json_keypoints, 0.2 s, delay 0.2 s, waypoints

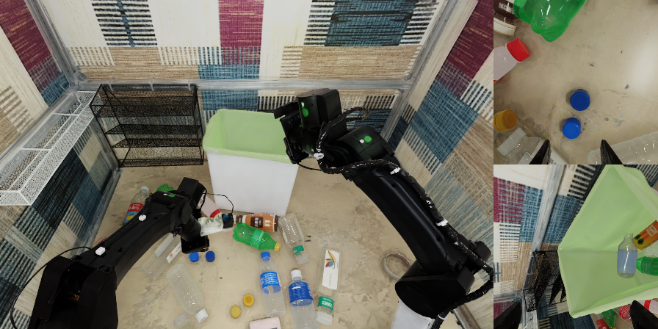R 445 -68 418, 87 22 -43, -34 -37 -87, 92. L 303 162 112, 12 -23 -96, -97 -21 -7, 40. Camera -64 62 804, 70 -5 -71, -5 -100 1
{"right": {"points": [340.6, -94.3, 470.4, 464.4, -47.1, 467.0, 426.6, -88.8, 369.8]}, "left": {"points": [288.7, 189.8, 227.8, 274.0, 155.5, 109.8, 332.9, 168.3, 114.2]}}

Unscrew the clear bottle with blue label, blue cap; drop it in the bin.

{"right": {"points": [302.1, -95.8, 457.2, 417.3, -35.5, 431.1, 373.8, -95.0, 345.7]}, "left": {"points": [265.6, 194.7, 257.2, 257.9, 150.7, 141.7, 318.0, 154.7, 152.4]}}
